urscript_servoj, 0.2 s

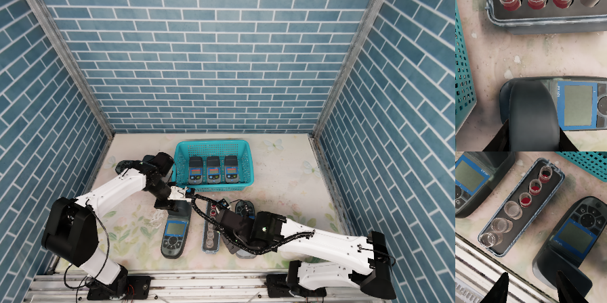R joints 70 66 57 -59 16 32, 129 -80 161, 37 26 -89, 57 -82 0, 49. L joints -23 94 68 -58 20 71, 263 128 99, -3 -35 -94, -99 10 -1, 41. Camera -131 -52 890, 64 -2 -76, -2 -100 1
servoj([1.2274, 1.1545, 0.9996, -1.0237, 0.2712, 0.5647]) # right
rq_move(122) # right
servoj([-0.4079, 1.6334, 1.1917, -1.0108, 0.3425, 1.2462]) # left
rq_move(145) # left

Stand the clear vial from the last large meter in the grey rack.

rq_move(120) # right
servoj([-0.4079, 1.6334, 1.1904, -1.0101, 0.3428, 1.2462]) # left
rq_move(82) # left
